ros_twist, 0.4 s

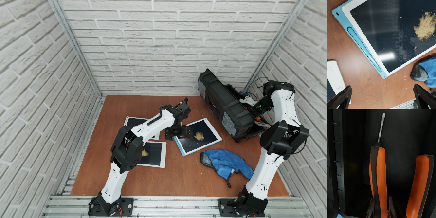R 429 -441 152, 11 10 -99, 47 -88 -4, 22. L 311 -32 93, -4 -26 -96, -7 -96 27, 91. Camera -53 65 800, 64 0 -77, 1 -100 1

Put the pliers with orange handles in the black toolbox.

right_twist: {linear: {x: 0.110, y: 0.007, z: -0.188}, angular: {x: 0.22, y: -0.16, z: -0.62}}
right_gripper: {position: 0.000}
left_twist: {linear: {x: 0.000, y: 0.000, z: 0.000}, angular: {x: 0.00, y: 0.00, z: 0.00}}
left_gripper: {position: 0.092}
